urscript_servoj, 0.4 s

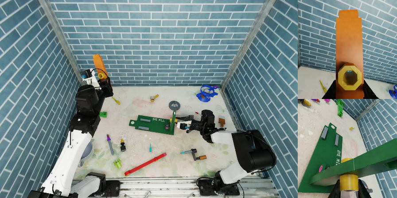R joints 10 92 32 33 -47 -69, 343 -120 126, 46 83 -31, 70 -13 71, 26. L joints -9 63 66 -6 -6 -20, 382 261 427, 100 -6 -5, -4 -94 34, 38. Camera -126 62 903, 64 -1 -77, -1 -100 1
servoj([0.1703, 1.6052, 0.5529, 0.5725, -0.8259, -1.2111]) # right
rq_move(185) # right
servoj([-0.1585, 1.1043, 1.1506, -0.0983, -0.1014, -0.3546]) # left
rq_move(153) # left

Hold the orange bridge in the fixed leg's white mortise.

servoj([0.0953, 1.5142, 0.4835, 0.5206, -0.8531, -1.2492]) # right
rq_move(227) # right
rq_move(190) # left
